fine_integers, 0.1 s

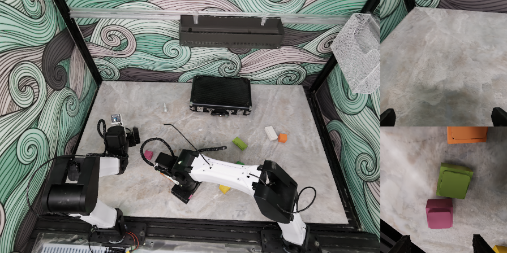R 147 60 57, 0 -1 -100, 84 -54 0, 61. L 388 356 73, 84 25 -48, 26 -97 -4, 93. Camera -101 34 873, 55 4 -83, 5 -100 -1
14747,6039,5727,27465,15057,-168,6135,38783,35579,7313,-25448,-3036,-15062,9320

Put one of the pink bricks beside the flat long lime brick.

14770,6199,4407,27491,15059,-120,6034,38785,35580,7315,-25447,-3036,-15062,9320
